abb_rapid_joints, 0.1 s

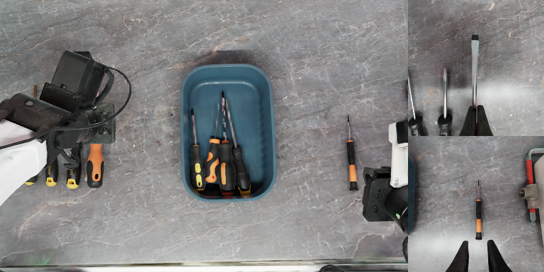R joints 10 44 34 -51 3 9, 201 -278 116, 49 4 -87, 1 -100 -4, 24. L joints -23 95 57 -40 -4 -22, 300 192 43, 20 -1 -98, 1 -100 1, 4. Camera 159 -1 777, 16 0 -99, -1 -100 0
T_ROB_R: MoveAbsJ [10.4,43.9,34.1,-51.0,2.5,9.0], vmax, fine, tool0;
T_ROB_R: g_MoveTo 23.7;
T_ROB_L: MoveAbsJ [-23.0,94.8,56.7,-40.0,-3.9,-22.2], vmax, fine, tool0;
T_ROB_L: g_MoveTo 4.2;

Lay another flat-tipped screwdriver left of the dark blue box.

T_ROB_R: g_MoveTo 24.4;
T_ROB_L: MoveAbsJ [-22.7,97.6,57.7,-38.4,-3.6,-21.4], vmax, fine, tool0;
T_ROB_L: g_MoveTo 0.0;
